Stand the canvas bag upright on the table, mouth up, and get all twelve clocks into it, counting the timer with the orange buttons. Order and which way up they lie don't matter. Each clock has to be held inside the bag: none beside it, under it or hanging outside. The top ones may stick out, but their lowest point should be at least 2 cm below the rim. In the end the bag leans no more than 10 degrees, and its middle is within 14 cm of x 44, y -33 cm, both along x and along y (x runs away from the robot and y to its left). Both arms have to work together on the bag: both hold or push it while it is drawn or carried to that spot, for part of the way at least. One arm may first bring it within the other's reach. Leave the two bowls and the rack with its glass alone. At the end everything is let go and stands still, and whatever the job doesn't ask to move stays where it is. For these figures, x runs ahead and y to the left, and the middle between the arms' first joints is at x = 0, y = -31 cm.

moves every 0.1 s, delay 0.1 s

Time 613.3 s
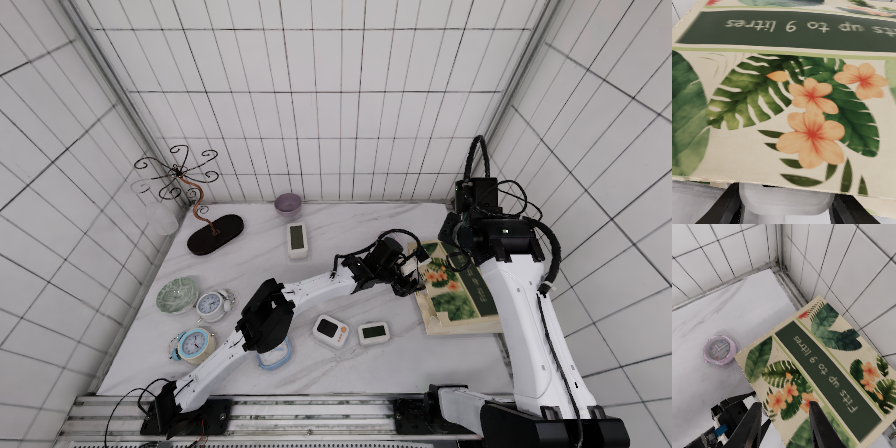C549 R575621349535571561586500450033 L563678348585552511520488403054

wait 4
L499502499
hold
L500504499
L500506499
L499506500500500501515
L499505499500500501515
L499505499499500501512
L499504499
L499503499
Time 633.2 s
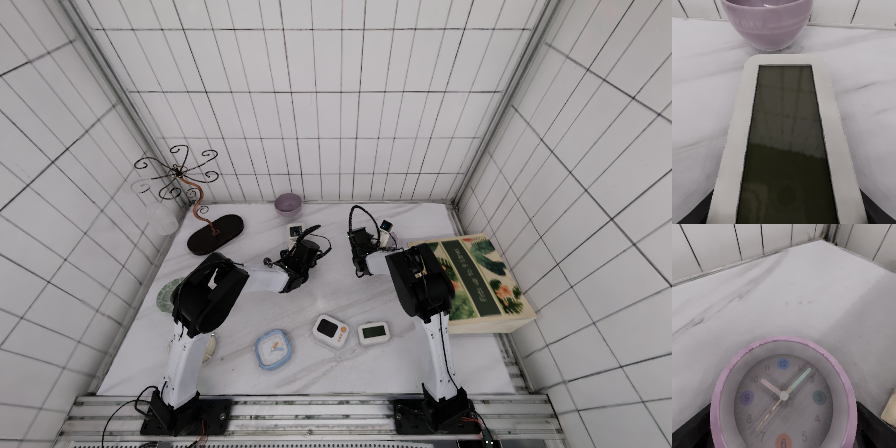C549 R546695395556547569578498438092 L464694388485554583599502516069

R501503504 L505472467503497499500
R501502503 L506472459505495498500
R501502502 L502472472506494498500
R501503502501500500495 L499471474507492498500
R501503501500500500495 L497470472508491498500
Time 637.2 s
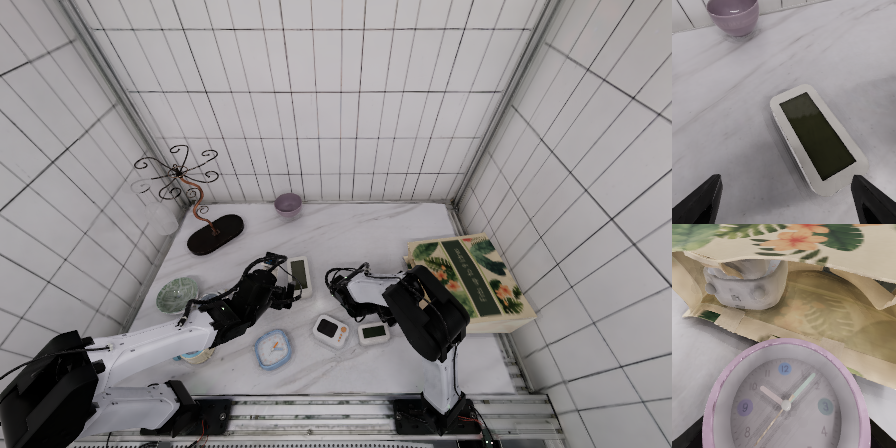C549 R549686337579550535544495410082 L456672346520561577596505471089

R503497496498499497500 L506484487497537499500
R501500498 L506485485497537499500
L506483484497538498500
L511480487499530497500
L513475488501529496500
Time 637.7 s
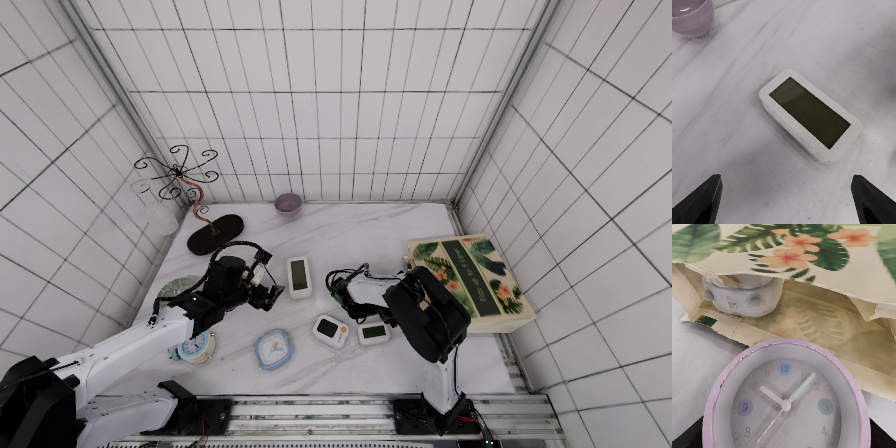C549 R550685336580548535544492411082 L450671345542568560580502440089

L512474489502527495500
L508475490502526495500
L508478492502520495500
L510480491502520495500
L508482491501520496500
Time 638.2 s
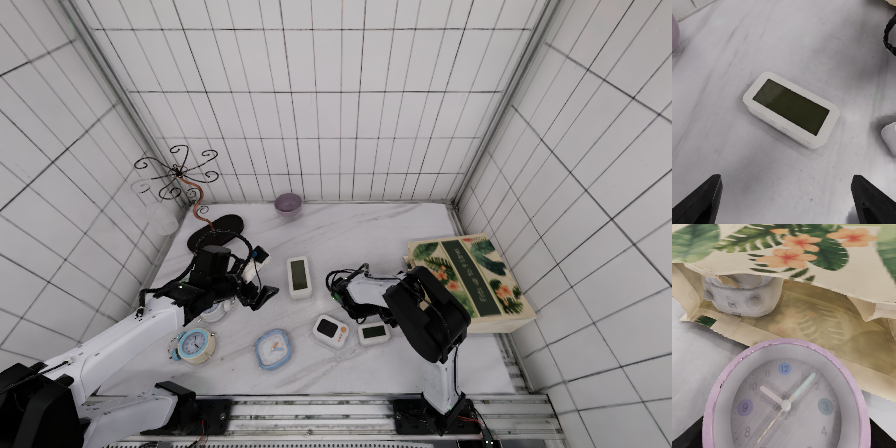C549 R550685336580548535544492411082 L449667343554569549567501426090

L505481493501520496500
L505480493501520495500
L508482493501516495500
L510485493501513495500
L510486494502509495500
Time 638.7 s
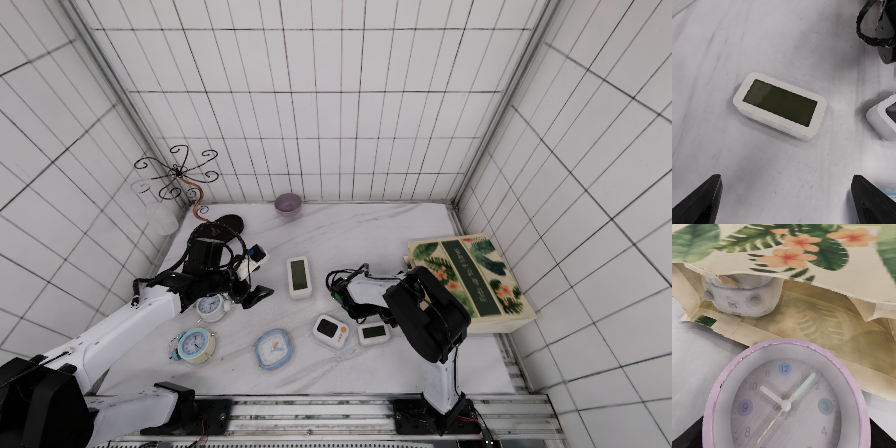C549 R550685336580548535544492411082 L448665342560570540556499417090

L509485496502507494500
L509484498502506494500
L509484498503506494500
L508486499503505495500
L505490499502503496500
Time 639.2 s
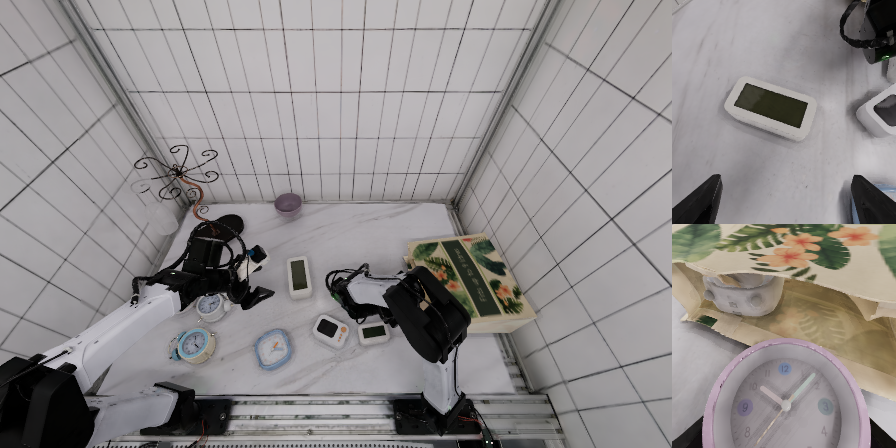C549 R550685336580548536544492411082 L449664341563569536551498414090

L503493500501502497500
L502494500
L501496500
hold
hold
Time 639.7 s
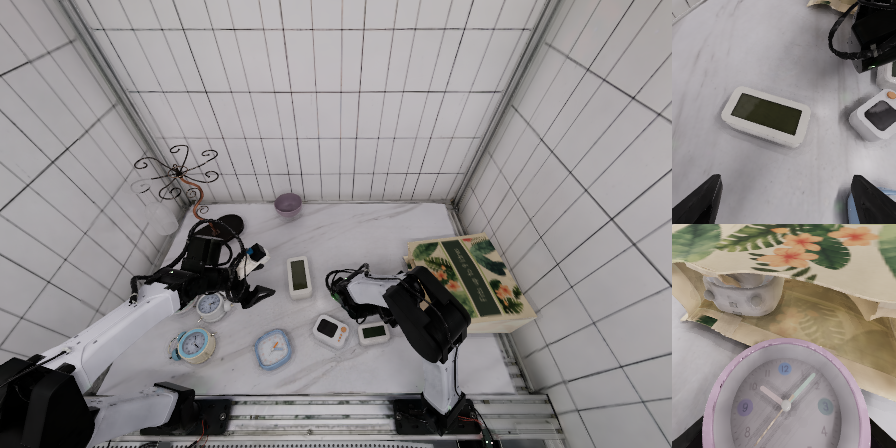C549 R550685336580548536544492411082 L451662341566566535549497413090

hold
R510501502500504501500
R519502504500508501500
R527503506500510501500
R531503507499512500500
R529504507499511500500
R527504508500510500500
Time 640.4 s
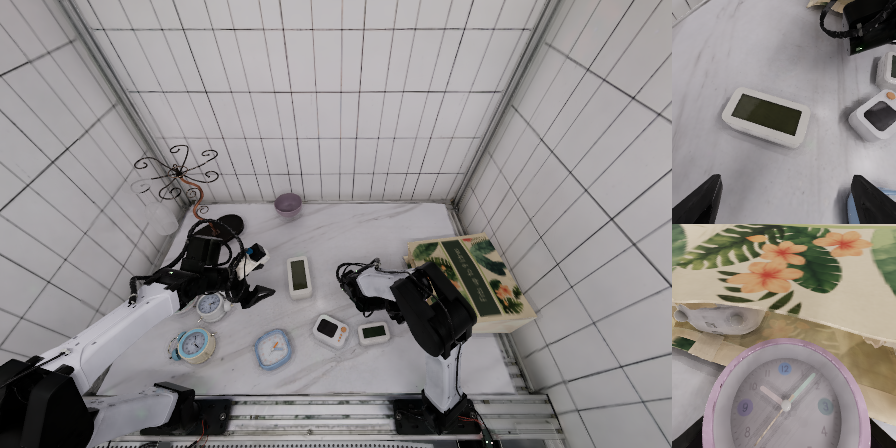C549 R559685338584549526533492406082 L451662341566566536549498413090

R525505510500509500500
R524505511500509500500
R523505512500509500500
R523506512500508499500
R516507509499505499500
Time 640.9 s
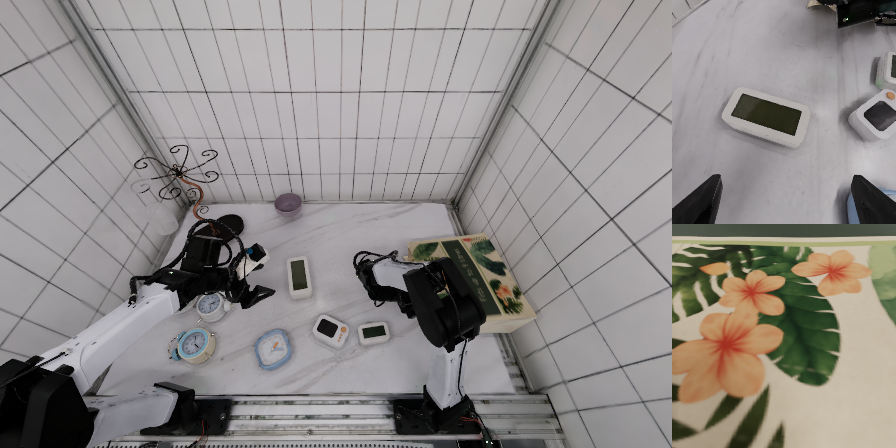C549 R568685340585550516522493403082 L451662341566566535549498413090

R509507506499503498500
R503506506499501498514
R501505505499500498511
R501504505499500498507
R502504504
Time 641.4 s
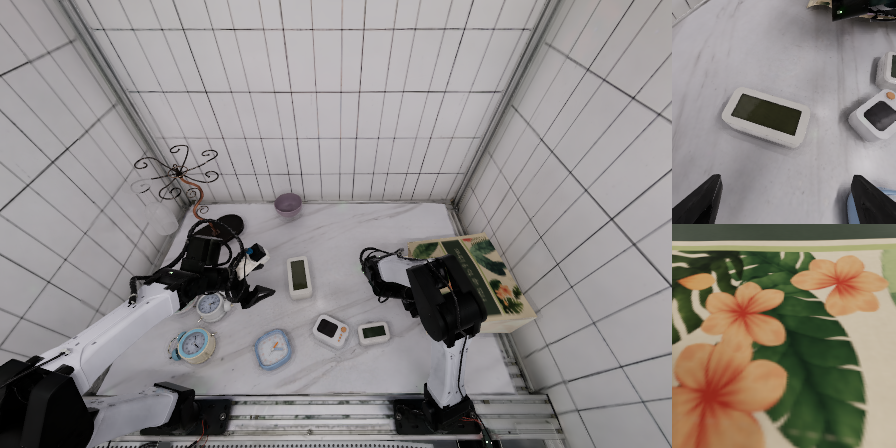C549 R571686341586550513518493402092 L451662341566566535549498413090

R502504504
R502503502
hold
hold
hold
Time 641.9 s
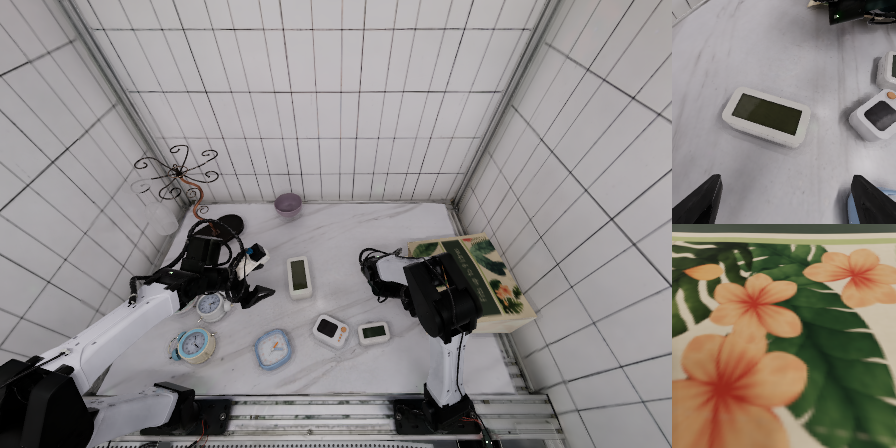C549 R571687342587548513519491402092 L451662341566566536549498413090

hold
R488500498501499501500
R477499496500497501500
R467498493500495500500
R462499489499494501500
R475500488499498501495
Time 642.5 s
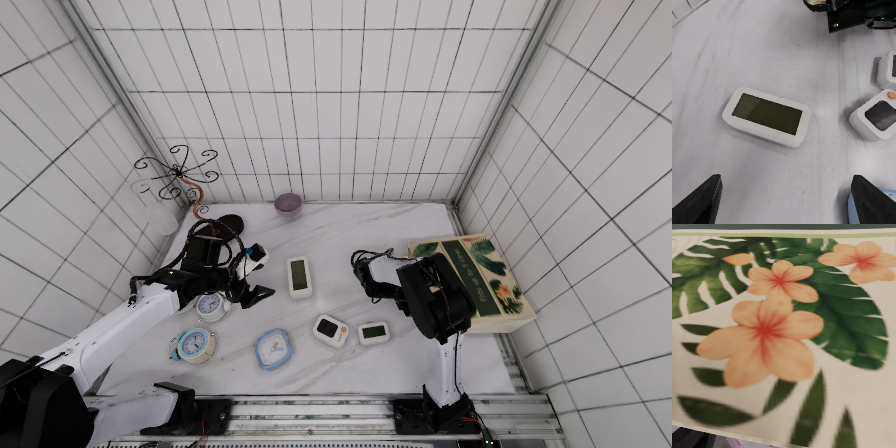C549 R564687343586548518525493403092 L450662341566566536549498413090

R489501488498501501495
R498501490498503501492
R500502491498503501492
R500502491498503502492
R500502492497503502492
